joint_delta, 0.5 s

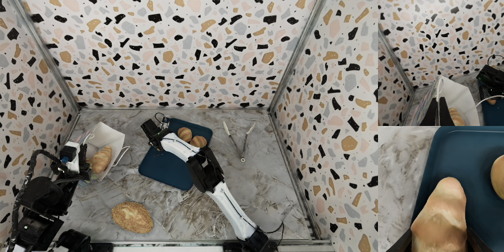R joints 42 151 130 -39 22 48, 500 58 26, 61 2 -79, -17 -97 -16, 62. L joints -19 23 33 -8 -14 17, 238 265 335, 100 -8 4, -7 -96 -28, 3. Camera -137 -64 879, 65 -2 -76, -1 -100 1

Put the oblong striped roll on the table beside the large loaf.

R499489536456499498490 L500500500500500500497
